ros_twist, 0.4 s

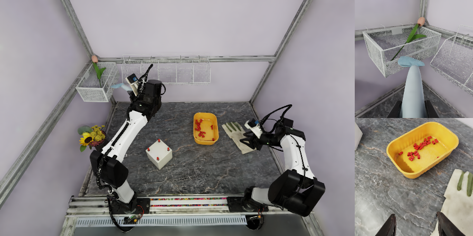R 282 -305 197, 47 60 -64, 76 -65 -5, 49. L 443 282 395, 67 72 -16, 74 -67 6, 23. Camera -124 60 877, 63 -1 -78, -2 -100 0

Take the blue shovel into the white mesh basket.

right_twist: {linear: {x: -0.001, y: -0.019, z: 0.000}, angular: {x: 0.00, y: -0.11, z: 0.02}}
right_gripper: {position: 0.049}
left_twist: {linear: {x: 0.000, y: 0.000, z: 0.000}, angular: {x: 0.00, y: 0.00, z: 0.00}}
left_gripper: {position: 0.000}
